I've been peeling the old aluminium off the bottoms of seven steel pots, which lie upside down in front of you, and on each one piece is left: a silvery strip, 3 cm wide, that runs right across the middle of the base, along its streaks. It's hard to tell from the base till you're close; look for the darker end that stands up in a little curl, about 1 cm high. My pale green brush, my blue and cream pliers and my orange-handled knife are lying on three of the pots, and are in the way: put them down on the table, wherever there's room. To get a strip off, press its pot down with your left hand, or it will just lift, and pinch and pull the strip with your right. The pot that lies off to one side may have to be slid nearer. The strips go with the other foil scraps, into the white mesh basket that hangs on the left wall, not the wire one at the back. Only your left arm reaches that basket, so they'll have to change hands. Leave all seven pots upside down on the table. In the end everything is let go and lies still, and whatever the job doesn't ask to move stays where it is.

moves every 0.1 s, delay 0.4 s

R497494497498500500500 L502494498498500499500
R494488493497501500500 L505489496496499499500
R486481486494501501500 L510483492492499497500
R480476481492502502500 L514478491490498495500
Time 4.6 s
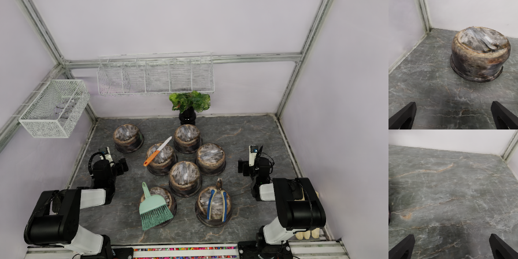C549 R567710383505544590600490499093 L397705379473544586596502529093

R478476476488504503500 L517481486486497494500
R479479472484506503500 L518489480482495494500
R484486471482507502500 L515498476480495494500
R486488469481508501500 L515503473479494495500
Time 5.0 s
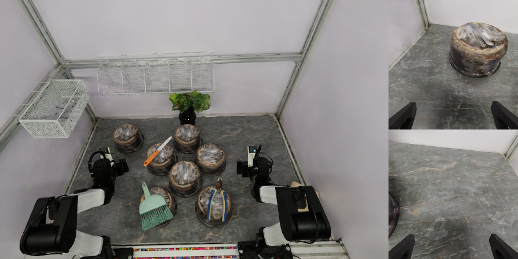C549 R562705380503548588600491502093 L400701378475549583596502528093

R487489466480509500500 L516504471479494495500
R488487467482509500500 L517502472480494495500
R488482466483509501495 L517499472481494495460
R489480465483509501495 L516497471482493495460
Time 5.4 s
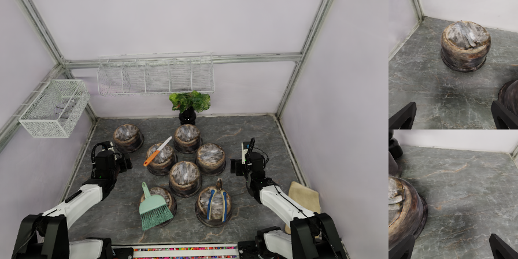C549 R553696374502557582600494502093 L407697373478562575596500529093

R490480467484509500500 L515497472483494496474
R490479466485509500500 L516498471482494496494
R490480465484509499500 L516499471481494496500
R491483467484509499500 L516500472482494496500
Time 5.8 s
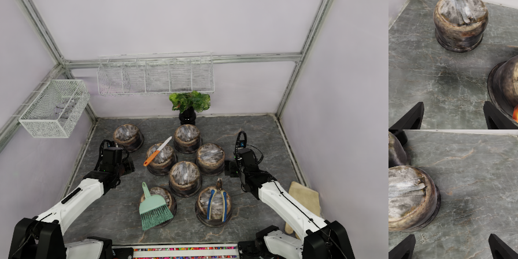C549 R545690366503570572600496501089 L415697367481576562595499530054

R490482467484509499500 L517501471481494496500
R490481466483509498500 L519501469480494495500
R491481467485508498500 L518500471481495495500
R490487465483508498500 L522499467479495495500
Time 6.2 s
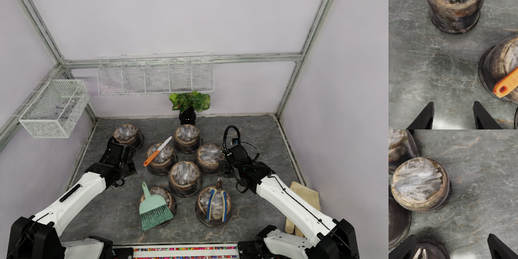C549 R537681357502579562600498498088 L422695360484586549594499533049

R490493462481509498500 L526498463477495494500
R489510464479508499500 L529497461475495493500
R491522468480508500500 L526498462476494494500
R497524474484507500500 L518499466479494496500
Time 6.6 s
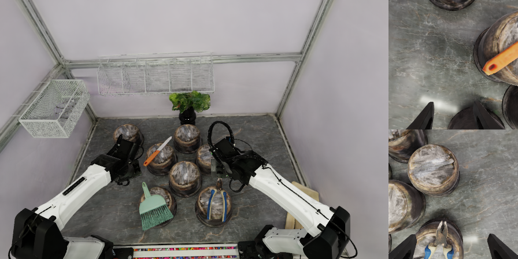C549 R530675350504586550600499495088 L430695353488593533593499536049

R498524480487506500500 L513499470482495497500
R498522484489504499500 L509498475485496498500
R499521487491503499500 L508497480488497498500
R498518489492502499500 L507497483490498499500
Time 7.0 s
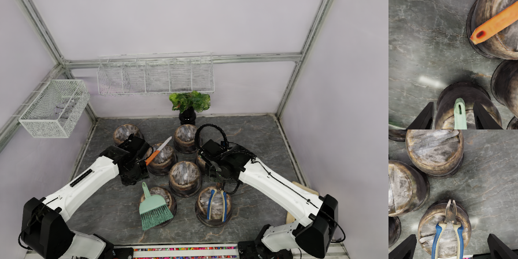C549 R526678342505594534599498489088 L440694346495599514593499538049

R498515491494502500500 L505497485491498500500
R497512493495501500500 L504496487492498500500
R498512494496501500500 L503496488493498500500
R498511494496501499500 L503497488493499500500
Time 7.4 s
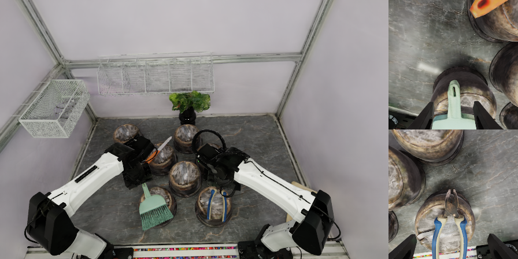C549 R525684338506597525599497487088 L444694341499600504592500540049

R499511494496501499500 L503497488493499501500
R499509495497501499500 L502497490494499501500
R500507496 L500497492495499501500
R501504496 L498497493496499502500
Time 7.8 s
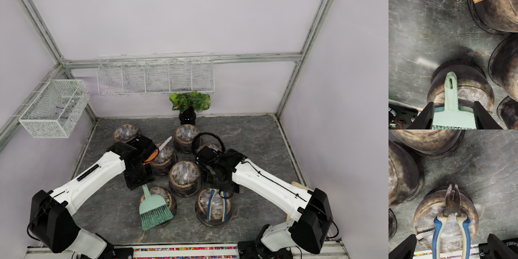C549 R524688337505598521599498486088 L446694339501600499591500541049

R502503497 L498497494496499502500
R502503496 L497497494497499502500
R503503496 L497497494497500502500
R502503497 L498498495497500502500
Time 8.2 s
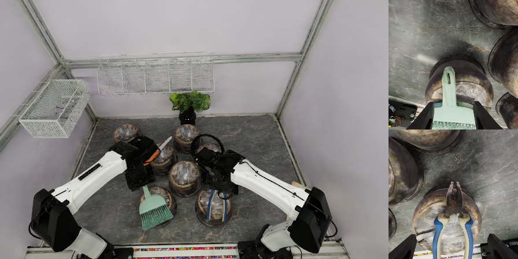C549 R523689337504598520599498485088 L447694338502600497591500541049

R503502498 L498498496
R503501498 L499499498
R503501498
R502500499
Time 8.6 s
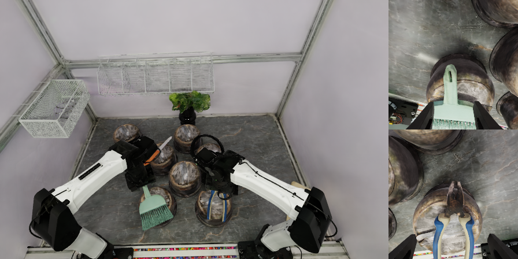C549 R523690336505598519599498485088 L446693337501600495591502542049

hold
hold
hold
hold
